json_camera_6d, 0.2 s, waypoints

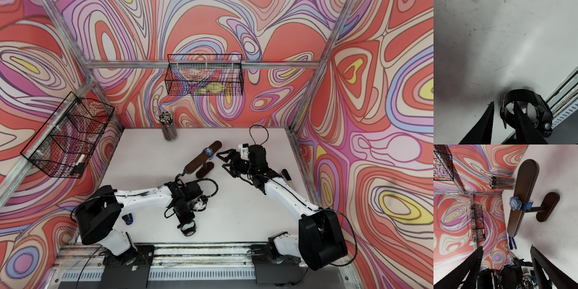R 23 72 813, -80 -16 58, 32 70 64, 74. L -134 345 843, 11 70 71, 53 56 -64, 29. Camera 899, 0 -63 -78
{"right": {"position": [0.023, 0.072, 0.813], "rotation": [0.510, -0.696, 0.505, 0.322, 0.699, 0.638], "gripper": 0.074}, "left": {"position": [-0.134, 0.345, 0.843], "rotation": [0.842, -0.443, 0.308, 0.528, 0.562, -0.636], "gripper": 0.029}}

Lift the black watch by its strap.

{"right": {"position": [0.023, 0.072, 0.813], "rotation": [0.510, -0.696, 0.505, 0.324, 0.699, 0.637], "gripper": 0.074}, "left": {"position": [-0.144, 0.356, 0.848], "rotation": [0.843, -0.412, 0.346, 0.534, 0.562, -0.632], "gripper": 0.028}}
